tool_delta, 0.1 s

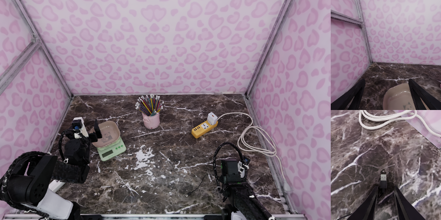R 305 868 322, 42 77 48, 77 -2 -64, 35. L -379 701 516, -18 -3 98, 98 5 18, 92. Camera 886, -1 76 64, 100 2 0

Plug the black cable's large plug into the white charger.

R505495505502504502499 L500500500
